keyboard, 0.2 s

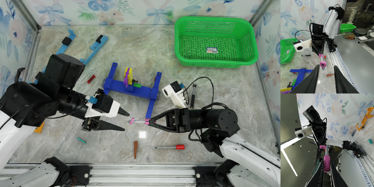R 31 541 141, -97 -19 -12, -21 95 22, 15. L -52 492 132, 89 40 -23, -27 4 -96, 38. Camera 844, -1 92 39, 100 1 0

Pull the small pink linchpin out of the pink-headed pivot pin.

R> x15 L> d5 f2 s1 i1 e1 x7
